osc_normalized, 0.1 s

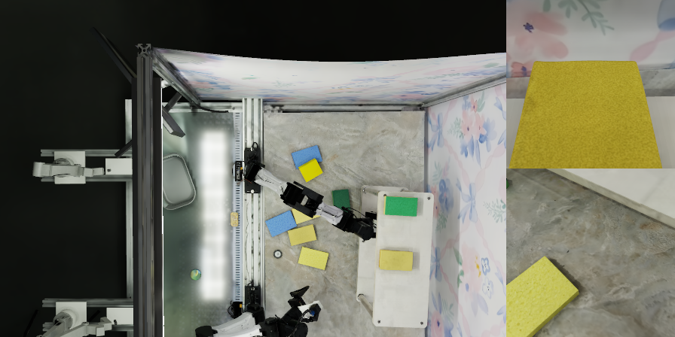R 243 -206 175, 70 46 -55, 54 -84 -3, 92. L 563 81 105, 92 -4 -39, -5 -100 -1, 56. Camera 5 357 2005, 0 -2 -100, 100 0 0

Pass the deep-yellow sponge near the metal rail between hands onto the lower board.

[-0.002, 0.005, 0.004, 0.004, -0.001, 0.004, -1.00, -0.001, 0.001, 0.004, 0.000, 0.003, -0.004, 0.69]
